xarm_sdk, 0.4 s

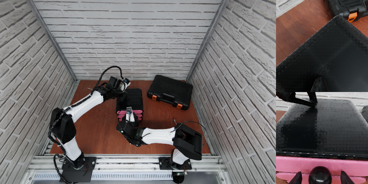R 268 -11 157, 93 9 -35, 11 -99 3, 51. L 413 27 201, 52 -43 -74, -65 -76 -1, 0. Camera -116 -56 882, 63 -1 -78, 0 -100 1
right.set_servo_cartesian([267.6, -11.1, 157.4, 174.8, -69.4, 11.2])
right.set_gripper_position(465)
left.set_servo_cartesian([412.6, 27.4, 200.7, -179.4, -42.2, -40.6])
left.set_gripper_position(0)

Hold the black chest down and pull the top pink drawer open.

right.set_servo_cartesian([268.5, -7.5, 156.1, 178.3, -69.3, 9.2])
right.set_gripper_position(457)
left.set_servo_cartesian([403.9, 34.0, 181.2, -180.0, -38.6, -39.7])
